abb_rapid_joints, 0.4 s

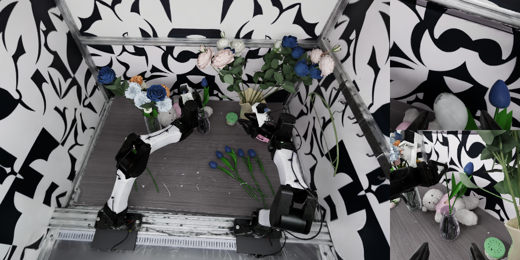R joints -10 79 55 4 -56 -15, 391 -226 292, 66 73 -19, 74 -67 -1, 38. L joints -38 125 97 30 -45 -16, 550 18 276, 99 11 0, 11 -95 28, 49. Camera -164 -40 997, 56 3 -83, 5 -100 0
T_ROB_R: MoveAbsJ [-9.5,78.6,55.4,4.5,-56.5,-14.7], vmax, fine, tool0;
T_ROB_R: g_MoveTo 38.2;
T_ROB_L: MoveAbsJ [-37.9,125.4,96.9,30.3,-45.4,-15.7], vmax, fine, tool0;
T_ROB_L: g_MoveTo 49.0;

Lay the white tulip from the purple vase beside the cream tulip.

T_ROB_R: g_MoveTo 38.5;
T_ROB_L: MoveAbsJ [-36.1,128.3,101.4,26.8,-42.8,-15.9], vmax, fine, tool0;
T_ROB_L: g_MoveTo 44.1;
